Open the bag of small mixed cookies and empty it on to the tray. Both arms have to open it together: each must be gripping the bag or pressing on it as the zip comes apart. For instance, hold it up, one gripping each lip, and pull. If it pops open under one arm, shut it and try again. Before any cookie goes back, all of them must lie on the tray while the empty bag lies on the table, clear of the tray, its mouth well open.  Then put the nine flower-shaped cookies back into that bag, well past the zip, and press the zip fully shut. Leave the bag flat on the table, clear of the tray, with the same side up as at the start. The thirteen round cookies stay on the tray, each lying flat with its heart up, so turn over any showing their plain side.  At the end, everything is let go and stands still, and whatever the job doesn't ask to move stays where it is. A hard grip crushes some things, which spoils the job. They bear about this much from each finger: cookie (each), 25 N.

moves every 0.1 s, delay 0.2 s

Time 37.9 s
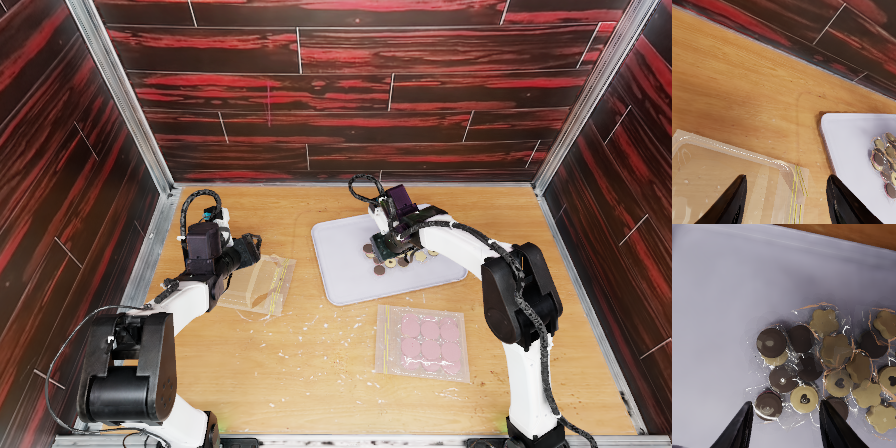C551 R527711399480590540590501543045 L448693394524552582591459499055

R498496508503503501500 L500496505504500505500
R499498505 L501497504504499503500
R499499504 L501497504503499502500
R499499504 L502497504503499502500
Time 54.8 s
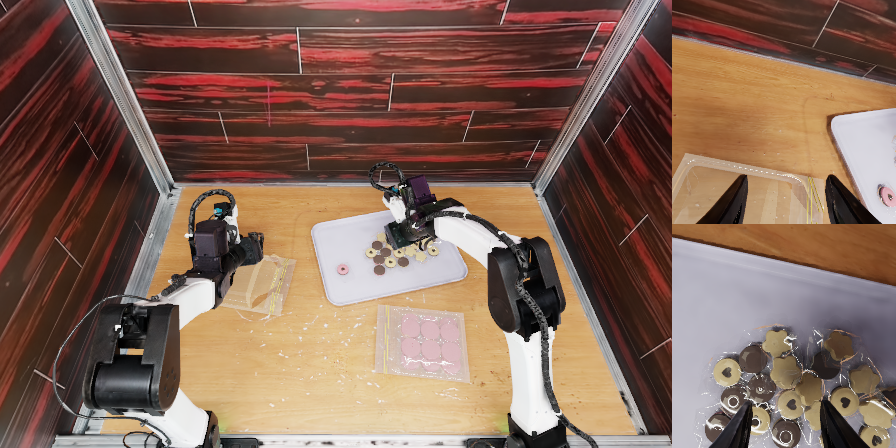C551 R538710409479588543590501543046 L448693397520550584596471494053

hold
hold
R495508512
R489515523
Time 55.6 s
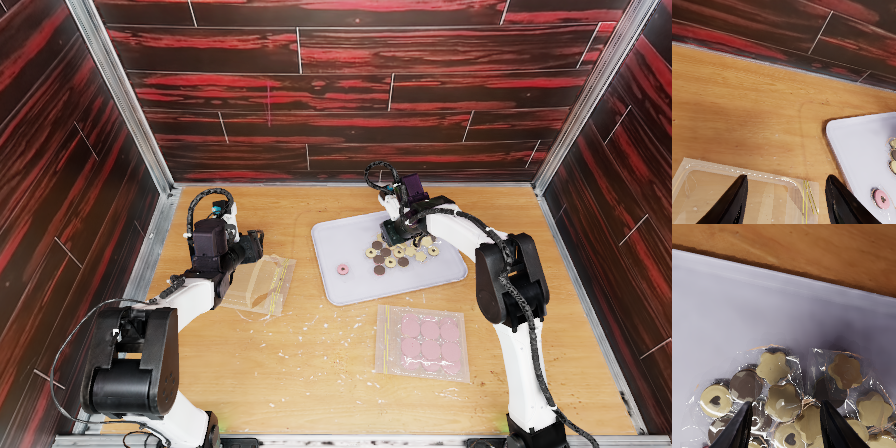C551 R536714414479588543590501543046 L449691397521548585595470494053

R497514501
R498515500
R497511500
R497506500
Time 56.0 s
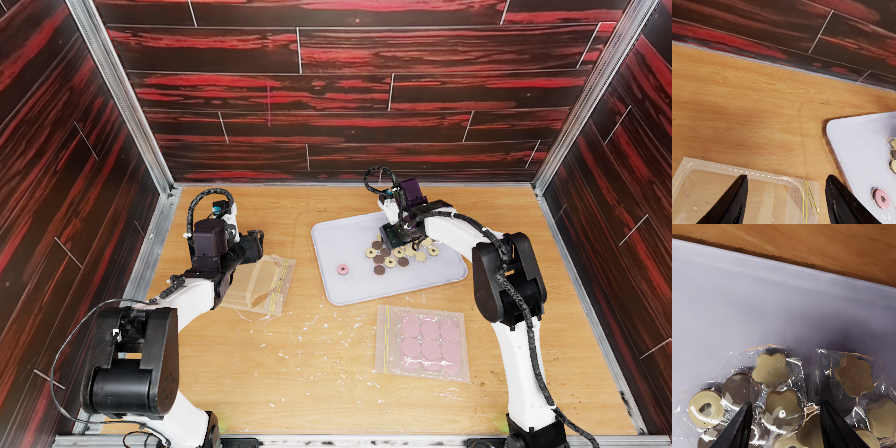C551 R536719414479588542590501543046 L449692397521549585595470494053

R497503500502500500495
R497503500501500500495
R497503499501500500494
R497502499501500501494
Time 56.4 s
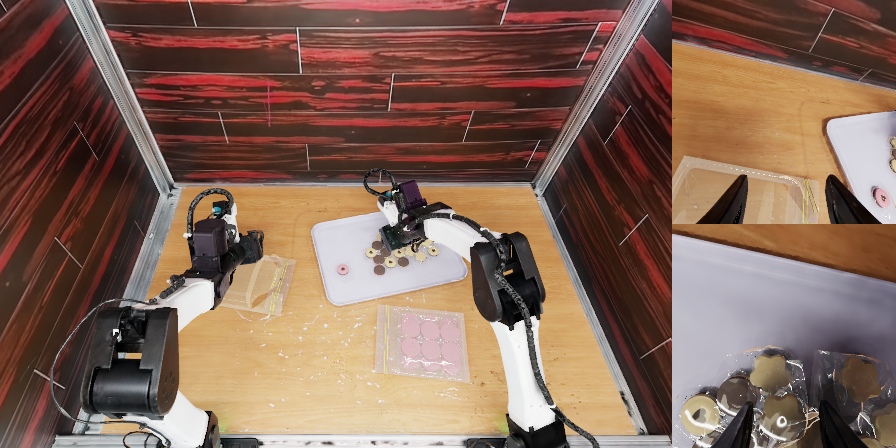C551 R536720414479588543590501543044 L449692397521549585595470494053

R498503499501500500494
R498501499500500500494
R498498501501500501494
R499498501501500501494
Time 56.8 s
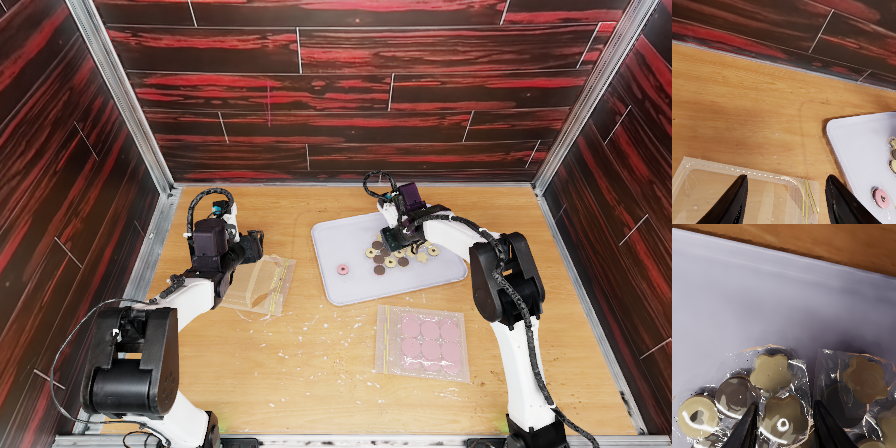C551 R536721414479588543590501543036 L449692397521549585595470494053

R500498501500500500494
R500499500500500500494
R500499500500500500495
R500499500500500500495
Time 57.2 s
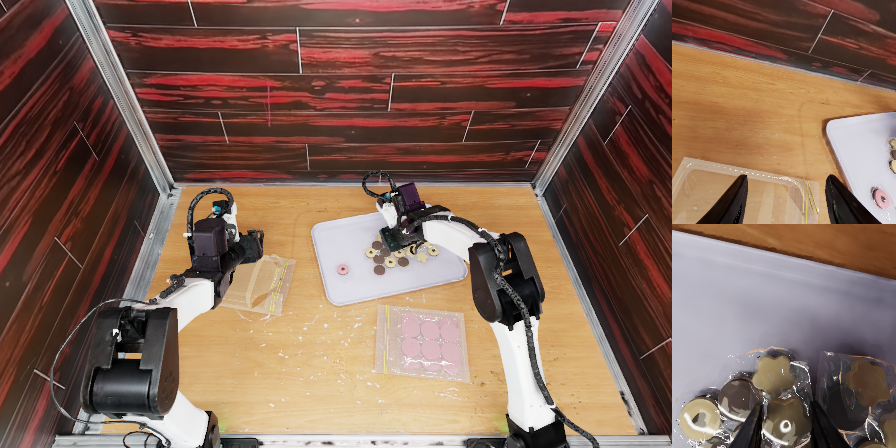C551 R535721414479588543590501543030 L449692397521549585595470494053

R500499500500500500507
hold
hold
hold
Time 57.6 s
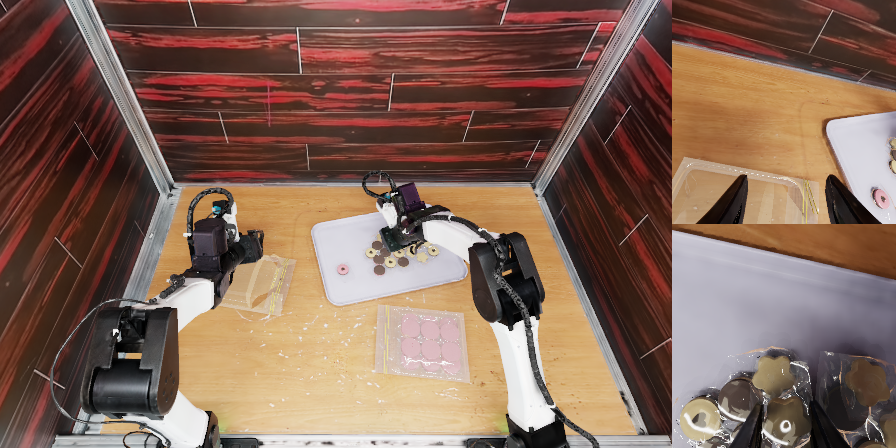C551 R535721414479588543590501543030 L449691397521549585595470494053

R500488500
R500476500
R500465500
R500456502
R492462502
R485471502502499501500
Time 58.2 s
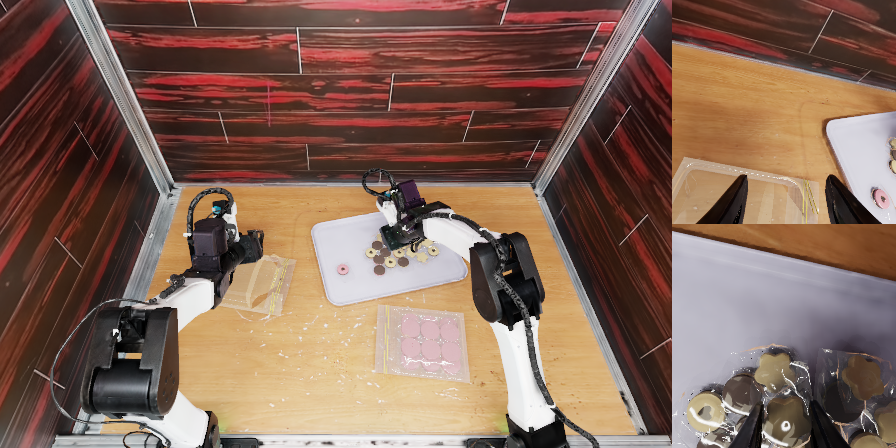C551 R536720414479588542590501543030 L449691397521549585595470494053

R467481502502497501500
R453490503501496501500
R449501502500496500500
R453515497497496499500
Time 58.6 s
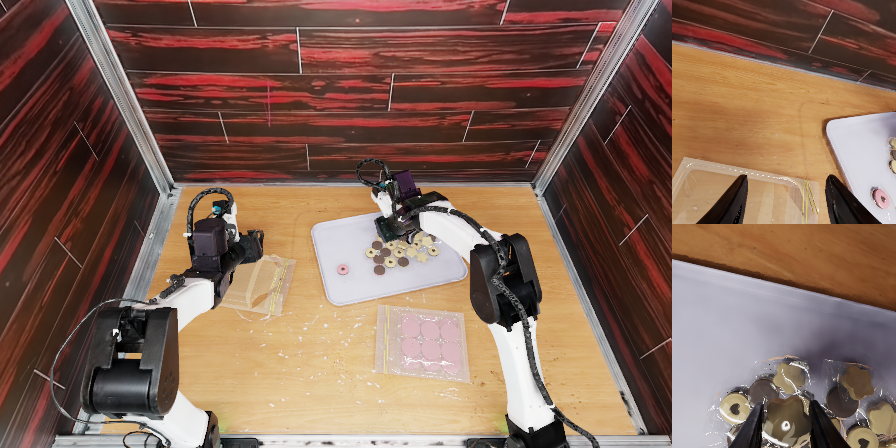C551 R529711415477587544589501545030 L449691397521549585595470494053

R471519493496498497500
R484514495497500498500
R496512499
R501512503
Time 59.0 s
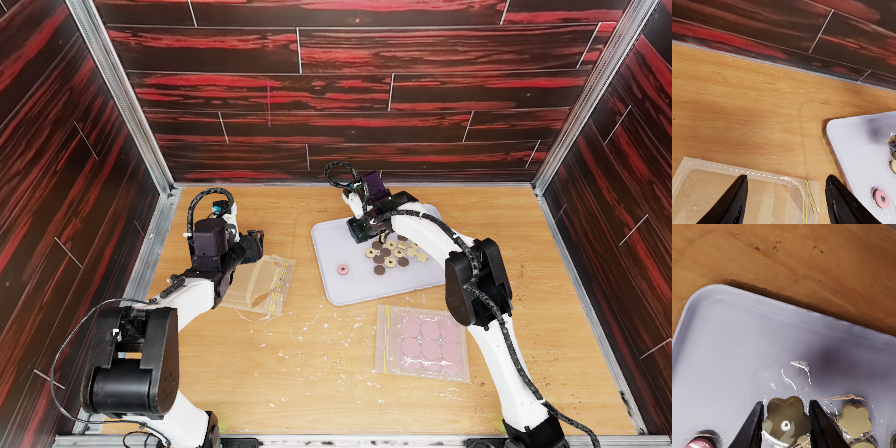C551 R513714415474587542586501550030 L449692397521549585595470494053

R502518504
R502525504
R502528502
R502526502
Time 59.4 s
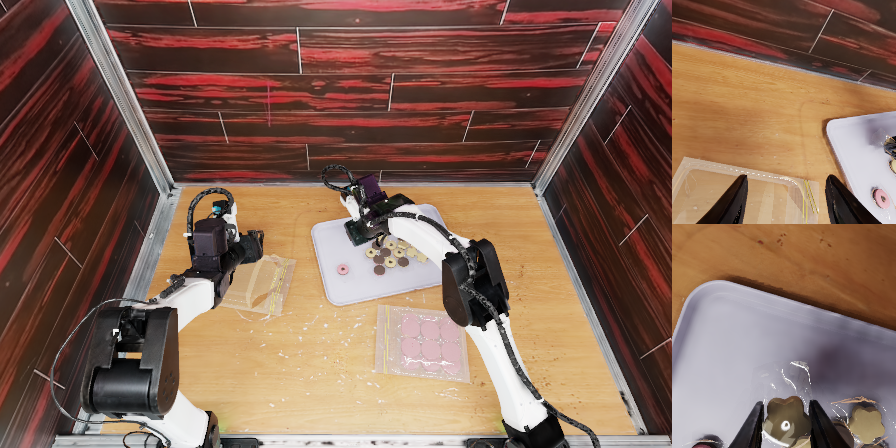C551 R512715415475587542587501550030 L449692397521549585595470494053

R502518503
R501510504
R501507504501501500514
R502507503500501499512
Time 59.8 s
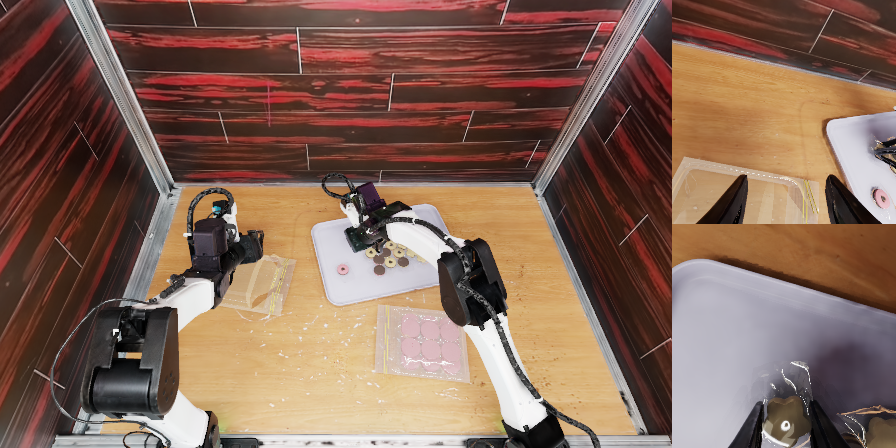C551 R512721414475588541587501550030 L449692397521549585595470494053

R502507502500501499508
R502507502
R501505502
R501503502
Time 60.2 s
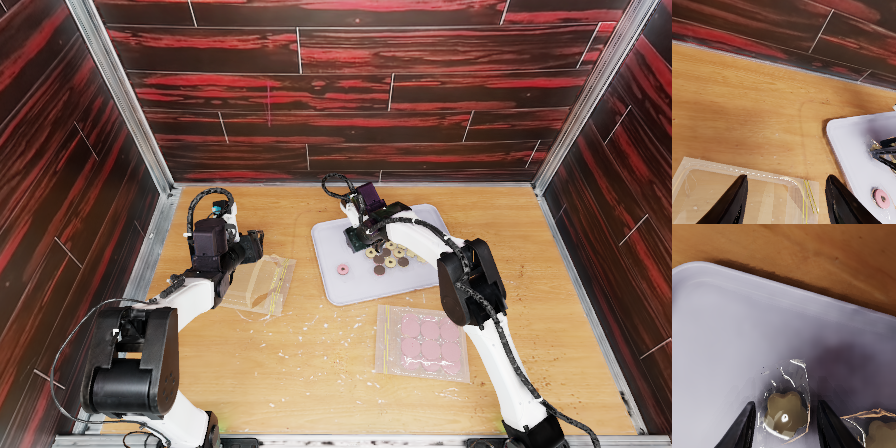C551 R512722415475588541587501549041 L449692397521549585595470494053

R501490502
R500479501
R500469501
R500462501
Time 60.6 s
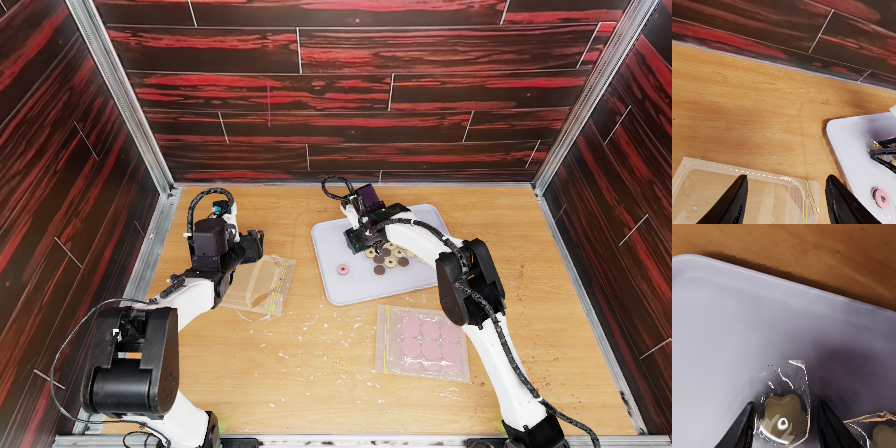C551 R513723415476588541587501549041 L449692397521549585595470494053

R503456494499504500505
R505454487497508499505
R510459473495518499500
R511457464496525499500
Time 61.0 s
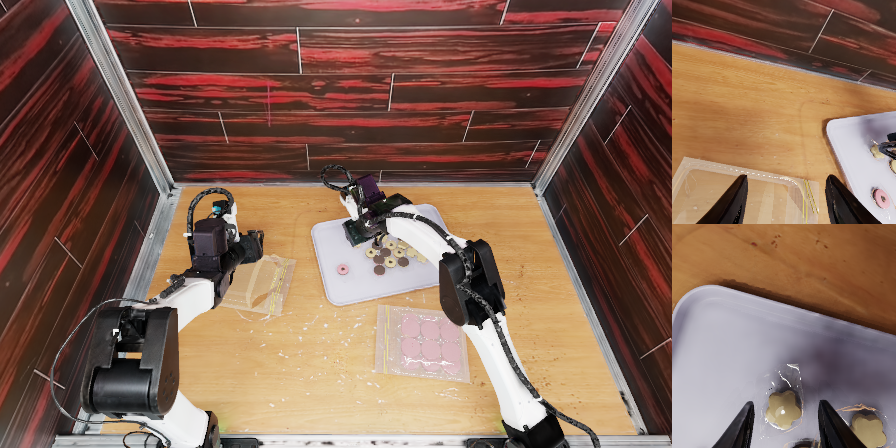C551 R512716416477588542588501547044 L449692397521549585595470494053

R514461457498531500500
R518466455500534500500
R524475457502537500500
R528480459504538500500
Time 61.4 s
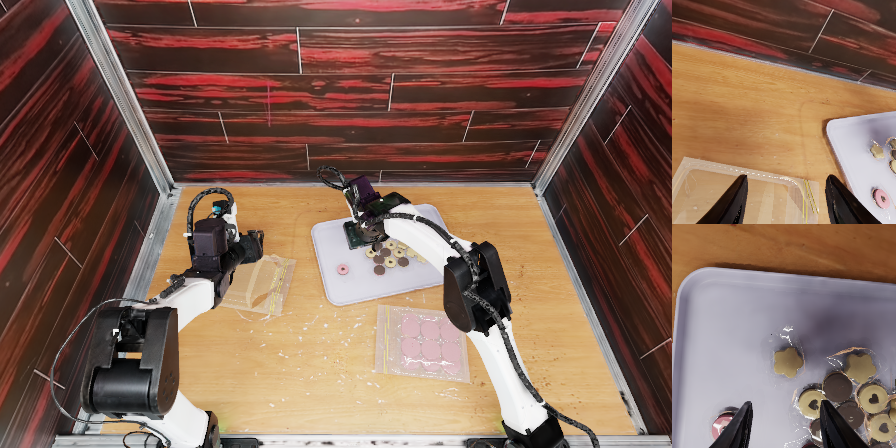C551 R515710406488591541596500527046 L449692397521549585595470494053

R528493464506535500500
R526503468508533501500
R520505479509525501500
R514503489510519502500
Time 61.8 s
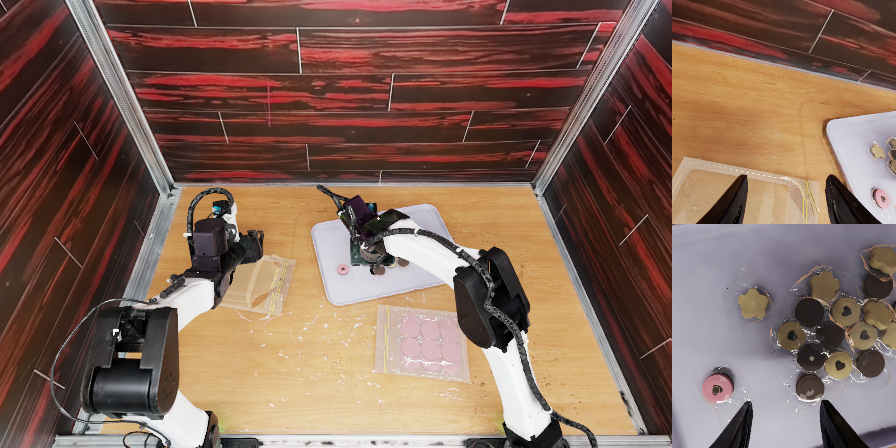C551 R522711391505591541600497495046 L449692397521549585595470494053

R507491499510512503500
R503482503509508503500
R501475505508504503500
R500475503506502502500
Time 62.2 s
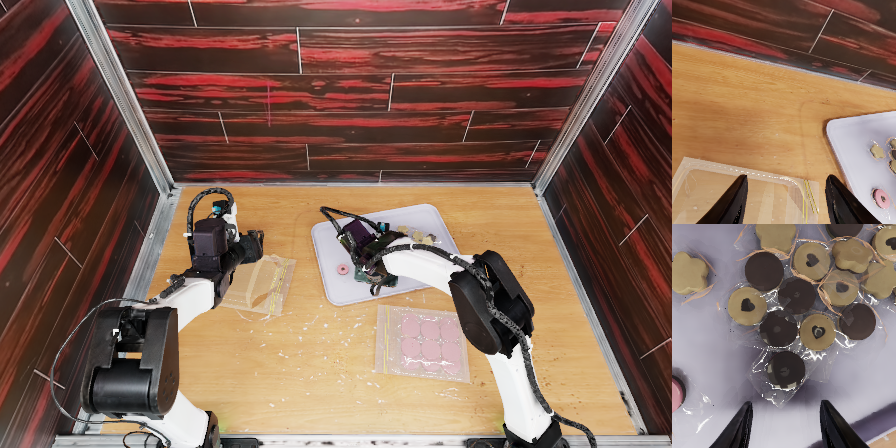C551 R526719386514590541597495478046 L449692397521549585595470494053

R501477501505501501500
R502479500504501501500
R502482499503501500500
R502489498
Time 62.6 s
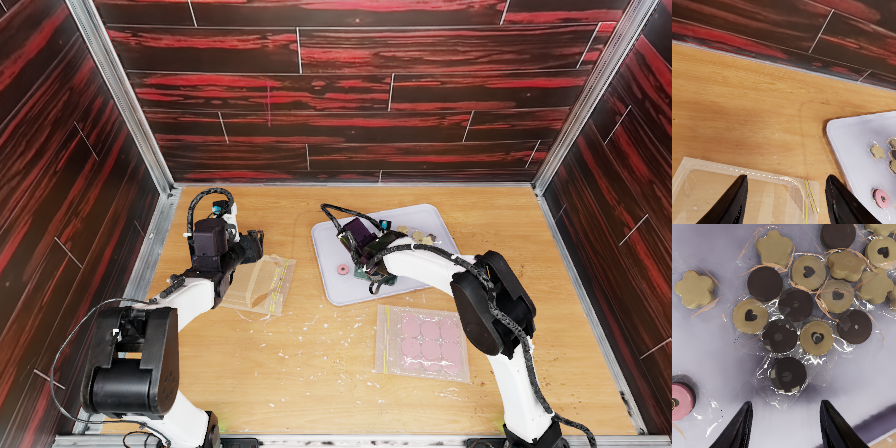C551 R526717387513588545597499474046 L449692397521549585595470494053

R503499497
R502504497
R502504498
R501504499
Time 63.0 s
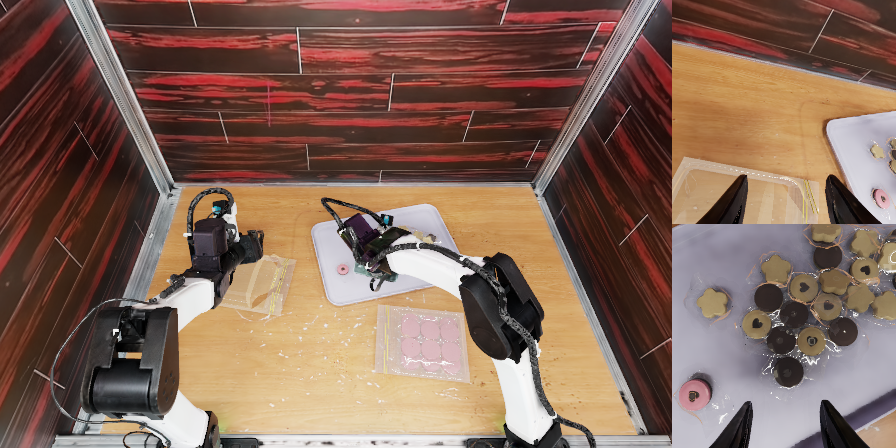C551 R526712387513587548596500474046 L449692397521549585595470494053

R500503500
R500503501
R500503501
R499503501
R499503501
R499503501
R499502501
R499503501
R499502501
R499502501
hold
